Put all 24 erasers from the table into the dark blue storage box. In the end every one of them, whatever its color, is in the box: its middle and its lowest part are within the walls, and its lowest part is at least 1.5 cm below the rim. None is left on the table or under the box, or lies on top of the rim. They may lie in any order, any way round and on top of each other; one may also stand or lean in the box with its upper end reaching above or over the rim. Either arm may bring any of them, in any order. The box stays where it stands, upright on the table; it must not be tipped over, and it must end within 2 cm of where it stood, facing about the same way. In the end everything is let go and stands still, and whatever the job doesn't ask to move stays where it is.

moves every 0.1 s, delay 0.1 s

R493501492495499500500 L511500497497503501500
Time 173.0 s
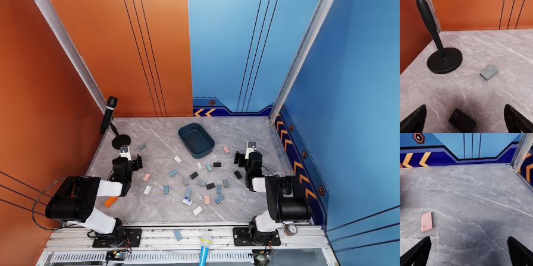C550 R568701380508541591600498492094 L406703375475536590597512522094

R487501484490498500500 L521500495494507501500
R475500470482495499465 L539499490489513502487
R467500460476494499465 L551496487486516503487
R462505450468494499461 L564497484482521505468
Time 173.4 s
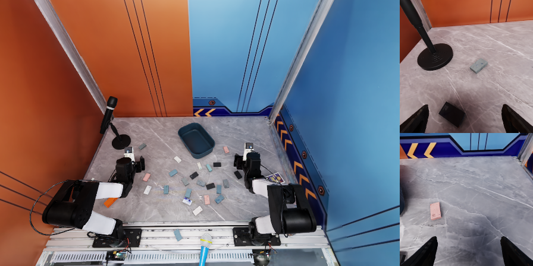C550 R562701374503549587600498498069 L414704373482542589598514513085

R460511442462495498479 L570501481478523506474
R461519433457495497489 L571506477474524507468
R464524427455496496500 L571509474472524508482
R471528430457497495500 L570509471471524508491
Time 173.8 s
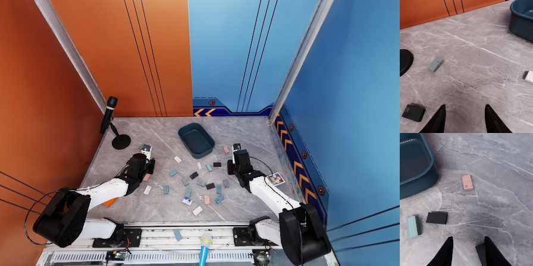C550 R545700361494573568599498511039 L438701369503556583597518484043

R477529437461498495500 L570511470471524508500
R489532455470500495500 L568515468470524509500
R496530471480502497500 L568515467470524509500
R500517486489502498500 L568514467471524509500
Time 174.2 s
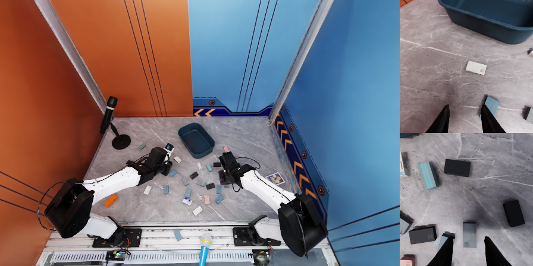C550 R538710344496593537599498516039 L467701362521577560585516450039

R499507493495502500500 L568514467471525508500
R499502495 L559519469473523508500
R499501496 L550523470475522508500
R500501496 L529527476481516507500
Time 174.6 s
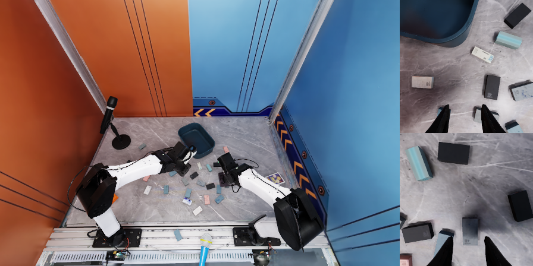C550 R537711343496594534599498515039 L487704357527588538572508431039

R500501496 L515528482486511505500
R500501496 L503519487491507503500
R500500497 L501508493495504501500
R500500499 L501501496497503501500
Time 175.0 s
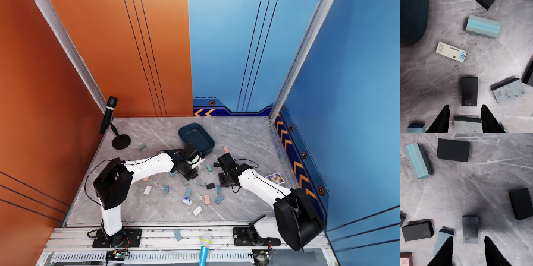C550 R537711342497594533599499515039 L493711352526594523563501423039

L500500497
L500500498
hold
hold
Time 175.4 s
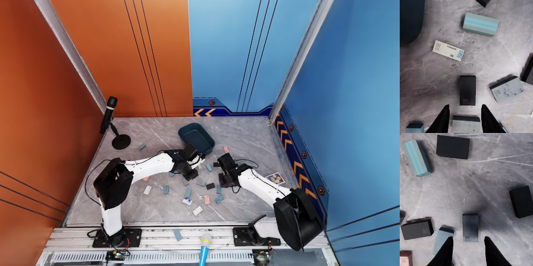C550 R538711342497595532599498515039 L493711352526594522563501422039

hold
hold
hold
hold
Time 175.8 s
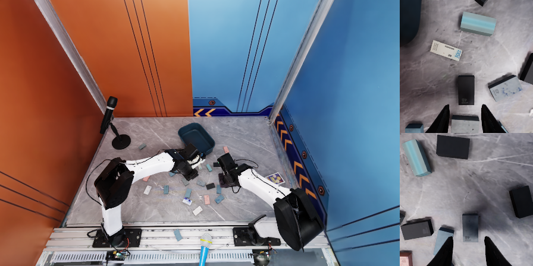C550 R538712342497595532599498515039 L493711351526595520562500421039

hold
R499499501
L502510502501499499500
L504521503501498499500
L504525503
L502526501
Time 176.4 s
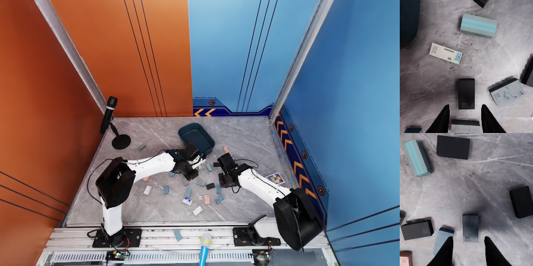C550 R538711342497595532599498515039 L494715352526594521562500421039

L501520499
L502515500
L501512500
L500513499
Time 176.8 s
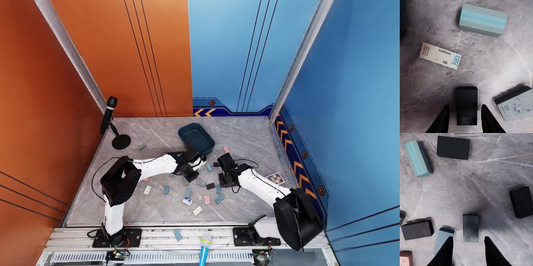C550 R537711342497595532599498515039 L495719353526594521562500421039

L499514497
L498514497
L498514497
L497516496
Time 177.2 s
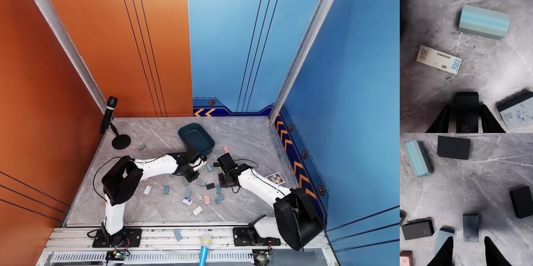C550 R537711342497595532599499515039 L496720354528594522562500421039

L496515495498498502472
L495515494498498502472
L493506493497498503485
L493498493497498503488
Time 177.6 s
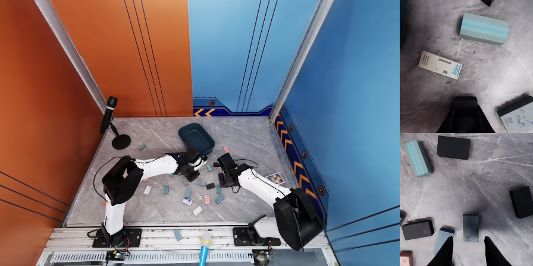C550 R537711342497595532599499515039 L496720354529593523562500421024

L494479494498499502488
L496461497499499501488
L501438508503500496490
L506419518507502491490
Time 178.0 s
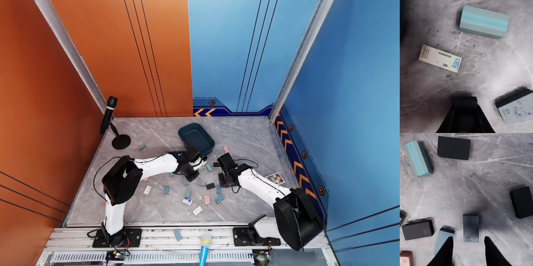C550 R537711342497595532599499515039 L496715354526594520562500421024

L509416533509503488490
L511424544509504488490
L513447554507505489490
L515470560506506490490
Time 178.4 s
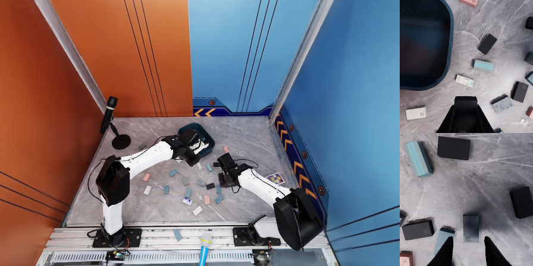C550 R537711342497595532599499515039 L500691367539587530561500421024

L517497563504506492490
L518511563503507493490
L519515556504507492490
L519514550505507491490
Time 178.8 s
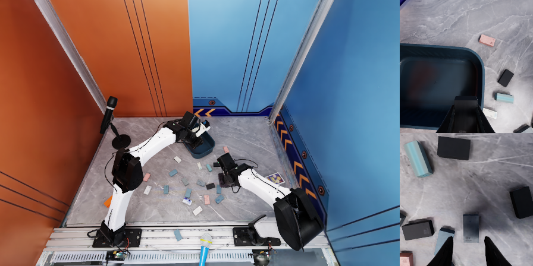C550 R537711342497595533599499515039 L506690392548581534558499419023

L515516531505506492490
L513516520505505492490
L510508509504504494490
L509502505504503495490
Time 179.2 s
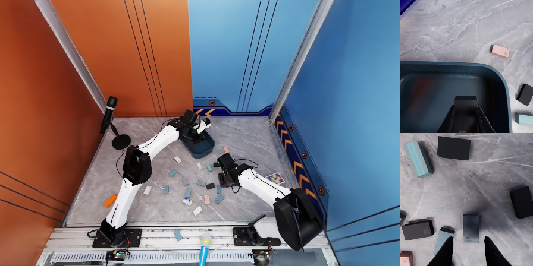C550 R537711342497595533599499515039 L508696399553578533555498417023

L506500505503502496490
L504501503502501497490
L503503502
L502503502
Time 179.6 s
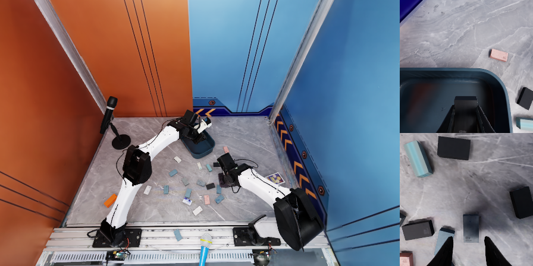C550 R537711342497595533599499515039 L509695400555576534554498416023

L501502502
L501499502
hold
hold
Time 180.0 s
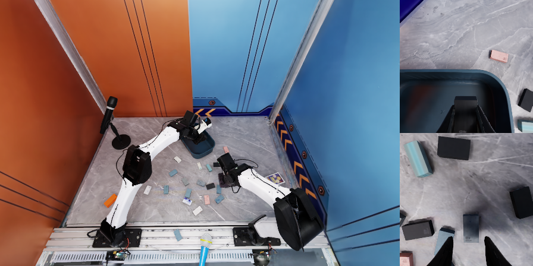C550 R537711342497595533599499515039 L510696401557575534553498415023

hold
hold
L500509500
L501519501
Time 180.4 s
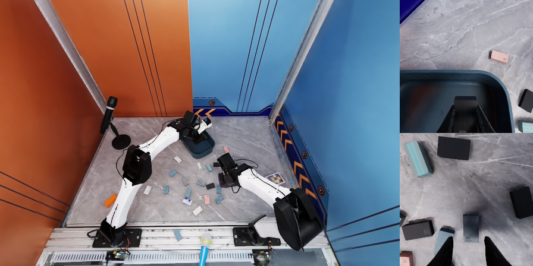C550 R537711342497595533599499515039 L510696401557575534553498415023

R501509504500499500500 L503534503
R502517507500498500500 L506543506
R502522506 L508546508
R503523502 L507545507
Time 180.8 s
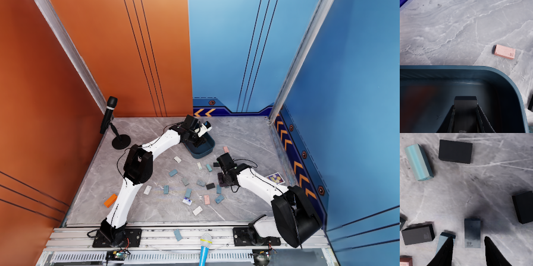C550 R537714344496594533599498515039 L510708401556576534553498415023

R502520499 L507532505
R502516499 L507519504
R502513499 L506507504503500499516
R503512497 L505503503502500499516
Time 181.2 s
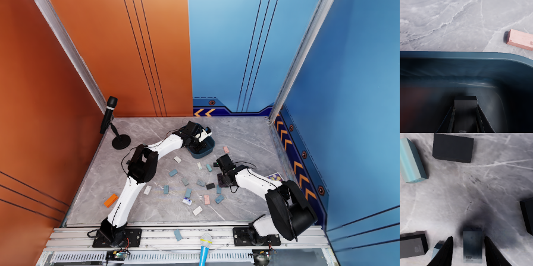C550 R537718345496594534599498516039 L511716402556576533553498415025

R503511496 L502493500501500500512
R504512494 L499484497
R504512494 L495464494499499502500
R504512493 L492444492498499503500
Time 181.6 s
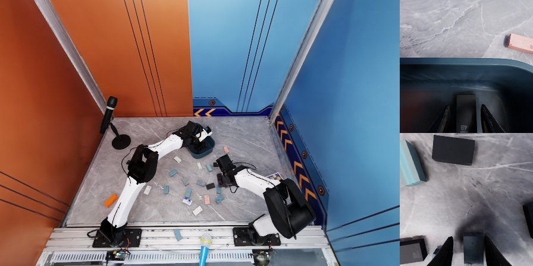C550 R536719346496594535599499516039 L511716403556575534553498415038

R504511493497499499473 L484420487498498505500
R504509493497499499472 L478400483499497506500
R504499494497499499485 L461411467498497508500
R504489493497499499494 L447433453496496510500
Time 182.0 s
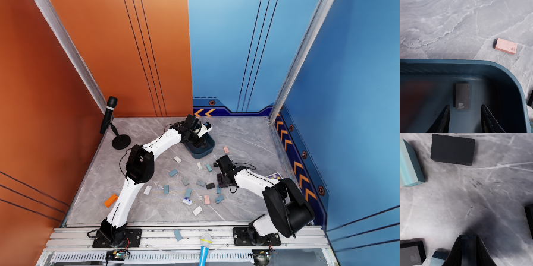C550 R536719346496594535599498516018 L508697399553579531554497416038

R502468496497497499494 L436472440493496513500
R499448501498496500494 L435498438493496514500
R490433514500492501504 L439516441494496513500
R486432519498489500500 L443519446496496512500
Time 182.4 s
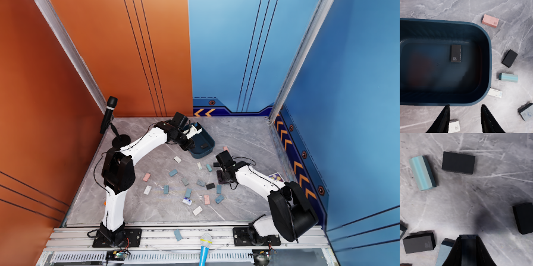C550 R534705350494593537598499518018 L488694378542588524557495418038

R478447528495486499500 L447517452499496510500
R472464536493484497500 L450514457501496509500
R466486543492484496500 L457516465502497508500
R462496547493483497500 L463519471502497508500
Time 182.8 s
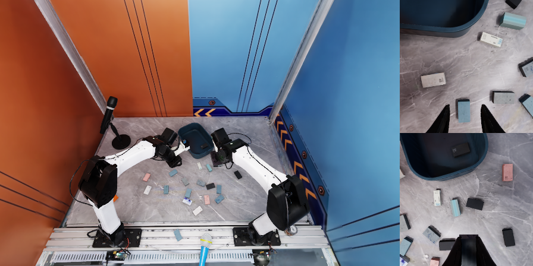C550 R524687366489592538595498530018 L471704360532593518560494420038

R459503552494483498500 L476520485502498506500
R456505554496483499500 L487518495503499504500
R459515548497483499500 L495506504505499502500
R463524540496484499500 L498500506505499502500
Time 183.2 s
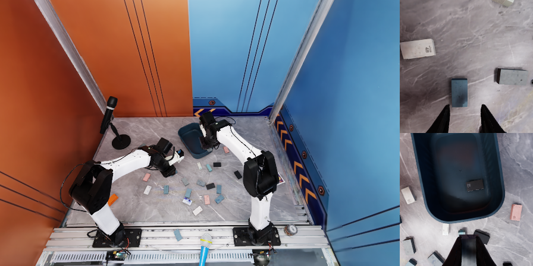C550 R510688388486592537590497543018 L466711355529594517561496421038

R476530522496487499500 L497497505503499502500
R486532510496489500500 L497497502502499502500
R494523499496492500500 L496497500
R496513499498494501500 L496498500501499503500
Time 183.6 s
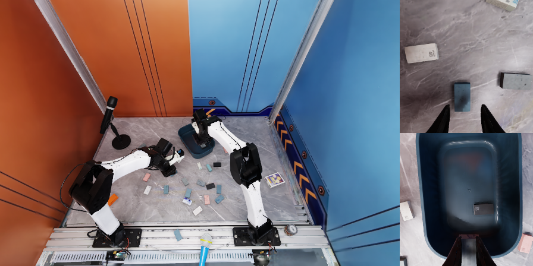C550 R504695394484593533586497551018 L466711356529594520561498421038

R497511498498496501500 L496498500
R498511497497497501500 L497498499
R499512497497497501500 L498498498
R499512496496498500500 L499497498
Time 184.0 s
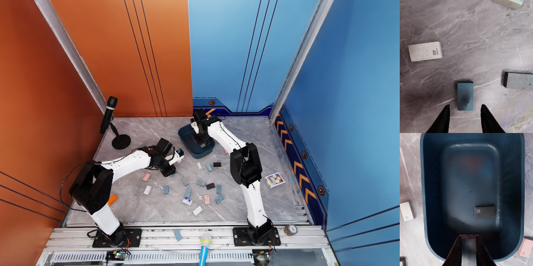C550 R503695395483593534585497553017 L465711356527594520562499421038

R500511496497498500500 L500497498
R501509497 L501497499
R502504498 L502496500
L502496501
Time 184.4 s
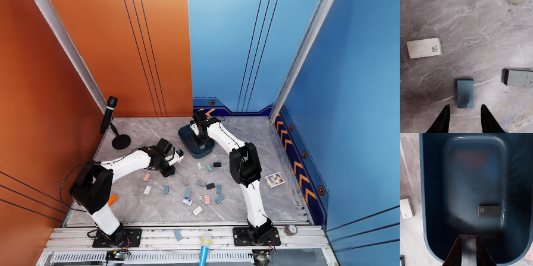C550 R503698394482593531584498554018 L465712356526595520562499422038

L501497501
L501498502
L501499501
L501499501
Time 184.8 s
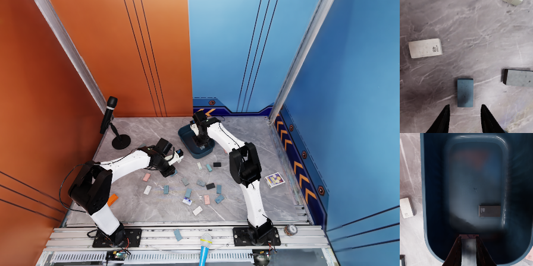C550 R503698393482594530584499555018 L465711356526594520562500422038

L501499501
L501499501
hold
L501499501
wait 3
R499508502 L501510502
R498517504 L501521502
R498532506 L501526502
R498546507 L500532499
R497550507 L499532497497501501500
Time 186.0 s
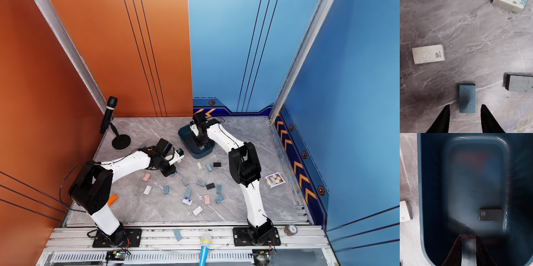C550 R502704395481593531584498555018 L466713358528593523562501422038

R497545507 L499529496497501502500
R497531507 L498525495497501502500
R497519507 L498523495497500501500
R497511505502500501515 L497524494496500502500
